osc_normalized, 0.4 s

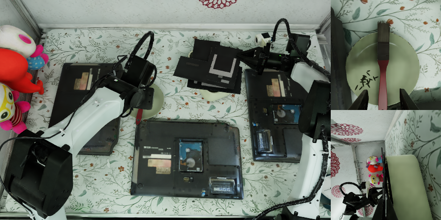R 561 -265 87, 32 94 -12, -10 -9 -99, 2. L 414 87 83, 40 -9 -91, -20 -98 1, 40. Camera 54 23 821, 39 -2 -92, -5 -100 0

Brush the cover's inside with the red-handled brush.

[-0.001, -0.001, 0.122, -0.002, 0.002, -0.009, 1.00, 0.000, 0.000, 0.000, 0.000, 0.000, 0.000, 0.10]
